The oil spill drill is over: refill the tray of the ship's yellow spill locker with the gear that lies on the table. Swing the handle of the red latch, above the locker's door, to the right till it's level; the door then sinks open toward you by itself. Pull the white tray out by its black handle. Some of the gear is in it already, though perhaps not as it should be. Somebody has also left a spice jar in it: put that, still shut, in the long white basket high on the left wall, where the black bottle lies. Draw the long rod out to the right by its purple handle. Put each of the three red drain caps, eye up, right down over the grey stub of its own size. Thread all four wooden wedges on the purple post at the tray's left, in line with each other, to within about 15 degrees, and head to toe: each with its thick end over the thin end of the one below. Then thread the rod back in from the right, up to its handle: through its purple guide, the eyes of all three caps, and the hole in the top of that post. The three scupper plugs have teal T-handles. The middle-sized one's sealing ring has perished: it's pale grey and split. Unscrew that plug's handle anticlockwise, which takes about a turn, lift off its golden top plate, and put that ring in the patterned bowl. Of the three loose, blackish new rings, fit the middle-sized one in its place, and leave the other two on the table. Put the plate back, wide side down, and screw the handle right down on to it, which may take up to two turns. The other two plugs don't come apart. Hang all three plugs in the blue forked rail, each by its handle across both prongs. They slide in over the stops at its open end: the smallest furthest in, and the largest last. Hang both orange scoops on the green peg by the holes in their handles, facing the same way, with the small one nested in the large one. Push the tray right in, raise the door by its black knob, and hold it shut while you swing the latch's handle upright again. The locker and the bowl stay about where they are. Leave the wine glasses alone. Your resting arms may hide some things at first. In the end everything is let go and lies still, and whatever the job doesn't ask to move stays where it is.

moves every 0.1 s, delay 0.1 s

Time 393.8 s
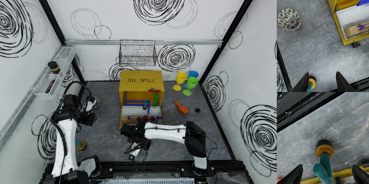C551 R504710311501600507409498542088 L433670337515588545595500468047

R502502499
R502502499
hold
hold
hold
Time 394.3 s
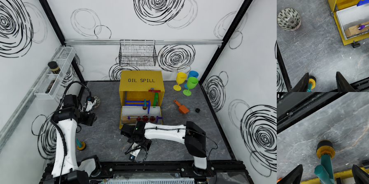C551 R504710311501600506409498542088 L433670337515588545595500468047

hold
R501500501500500500482
R501500502500500500482
R501500502500500500460
R500499501500500500460
R500499500500500500468
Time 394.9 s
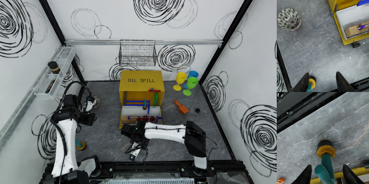C551 R505710311501600506409499542046 L433670337515588545595500468047

R500499500500500500487
R500499500500500500495
hold
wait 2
R500499500501522501500
R500499500501543503500
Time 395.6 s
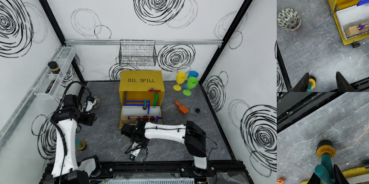C551 R505710311501600506410499544024 L433670337515588545595500468047

R500499500501561504500
R500499500501569504500
R500500500501574504500
R500500500501576505500
R499500500501578505500
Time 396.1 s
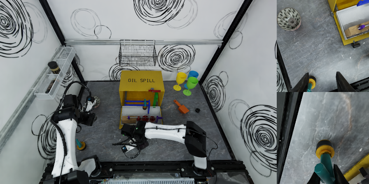C551 R504710311502600506460495592024 L433670337515588545595500468047

R499500500501578505500
R499500500501578505500
R499500500502578505500
R499500500502579505500
R499500501502579505500
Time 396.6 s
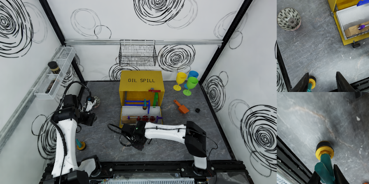C551 R504710312502600505550494587024 L433670337515588545595500468047

R500500502502579505500
R500500502502579505500
R499500501502579505500
R499500501502579504500
R499500502502578504500
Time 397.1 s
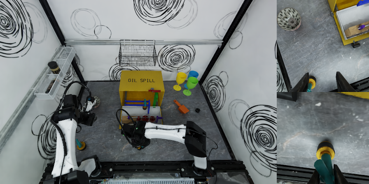C551 R504710311501600504599498511024 L433670337515588545595500468047

R499500502502578504500
R499500502502557503538
R499500503502536502538
R499500503503519501520
R499500503503510500500
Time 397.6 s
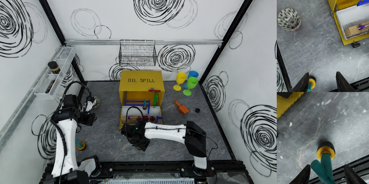C551 R505710311501600504582501443061 L433670337515588545595500468047

R499500503503505500500
R499500504503503500500
R499500504502480498519
R500500504502457497519
R500500503502439496518
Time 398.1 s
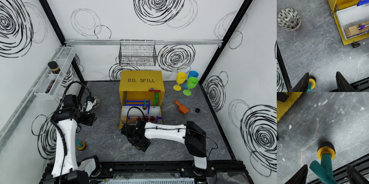C551 R504710311501600504582501443075 L433670337515588545595500468047

R499500503502429495510
R500500503501423495505
R500500503501421495500
R500500502501419495500
R500500502501419495500
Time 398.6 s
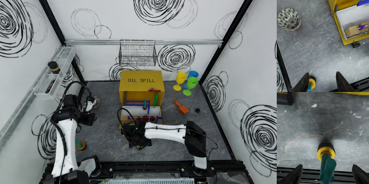C551 R504710312501600505598498520089 L433670337515588545595500468047

R500500502501419495500
R500500502501419495500
R500500501500418495500
R500500501500418495500
R500500500500418495500
